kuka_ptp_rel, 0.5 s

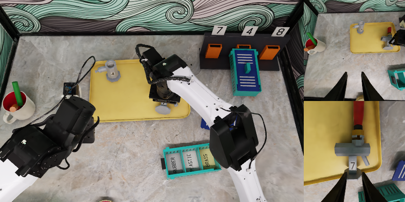R joints 34 134 119 -70 6 44, 404 -51 75, 14 -5 -99, -17 -98 2, 35. L joints -36 66 68 -61 -21 -31, 259 191 238, 60 2 -80, 1 -100 -1, 35. Camera 3 2 901, 43 -1 -90, 0 -100 0

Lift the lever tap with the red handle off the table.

R: PTP_REL {A1 -0.21, A2 1.02, A3 -2.79, A4 4.05, A5 -0.26, A6 0.23}
R: GRIP(35.2)
L: GRIP(35.4)
